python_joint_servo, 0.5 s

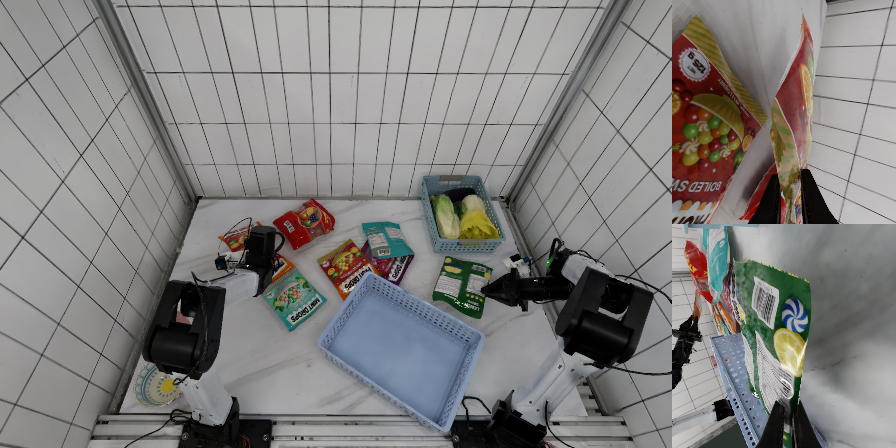R joints -31 111 73 -65 -52 -13, 329 -347 74, 27 75 -60, -28 -54 -79, 8. L joints -11 101 53 13 -26 -105, 468 287 98, 81 28 -52, 51 14 85, 11. Camera -126 55 890, 65 0 -76, 0 -100 0
right.servo_j([-0.541, 1.945, 1.282, -1.137, -0.902, -0.228])
right.gripper.move(0.008)
left.servo_j([-0.193, 1.764, 0.923, 0.226, -0.449, -1.828])
left.gripper.move(0.011)

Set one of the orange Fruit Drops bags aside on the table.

right.servo_j([-0.545, 1.932, 1.299, -1.139, -0.945, -0.233])
right.gripper.move(0.000)
left.servo_j([-0.194, 1.737, 0.938, 0.237, -0.450, -1.829])
left.gripper.move(0.000)
